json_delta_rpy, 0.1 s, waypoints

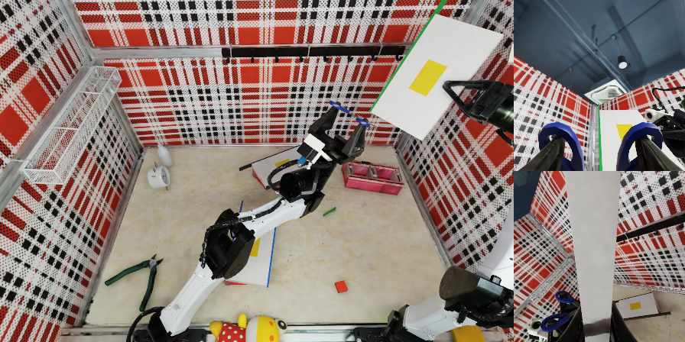R 360 -329 571, 77 63 -1, 51 -64 -57, 16. L 347 -137 512, 24 -30 92, -78 -62 0, 65. Camera -112 57 890, 63 0 -77, -1 -100 -1

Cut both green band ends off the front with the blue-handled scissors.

{"right": {"position": {"x": 19.8, "y": -20.0, "z": -17.1}, "rotation": {"roll": 0.3, "pitch": 0.2, "yaw": -0.3}, "grip": 0.00}, "left": {"position": {"x": 10.8, "y": 37.8, "z": 24.3}, "rotation": {"roll": -2.0, "pitch": -0.9, "yaw": 0.1}}}
